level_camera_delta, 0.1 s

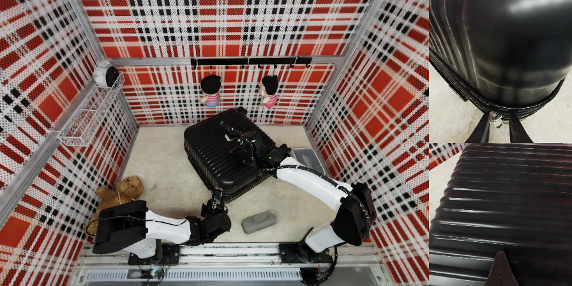R 67 647 474, -48 63 60, 78 0 63, 0. L 12 771 319, 25 38 89, 96 0 -27, 20. Camera 878, -1 77 64, 100 1 0

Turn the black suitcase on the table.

R507526488491497494500 L500500501500500500501
